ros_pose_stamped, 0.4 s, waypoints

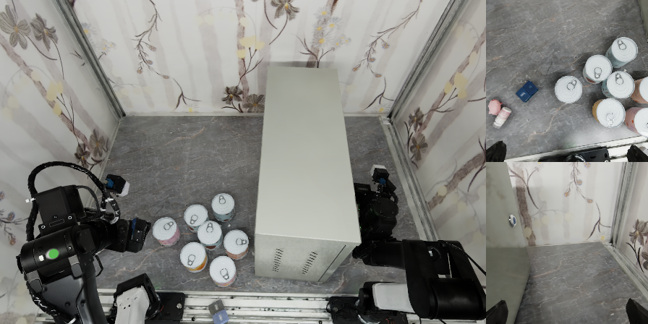R 355 -327 164, 99 -12 -8, -12 -99 -3, 94. L 136 306 294, 55 -11 -83, -19 -98 0, 94. Camera -118 14 926, 56 3 -83, 3 -100 -2
right_pose: {position: {x: 0.3554, y: -0.3266, z: 0.1637}, orientation: {x: 0.732, y: -0.053, z: 0.678, w: 0.030}}
right_gripper: {position: 0.0942}
left_pose: {position: {x: 0.1355, y: 0.3060, z: 0.2936}, orientation: {x: 0.951, y: -0.093, z: 0.293, w: 0.028}}
left_gripper: {position: 0.0942}

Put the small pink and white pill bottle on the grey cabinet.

left_pose: {position: {x: 0.1392, y: 0.3115, z: 0.2906}, orientation: {x: 0.951, y: -0.076, z: 0.299, w: 0.021}}
left_gripper: {position: 0.0772}
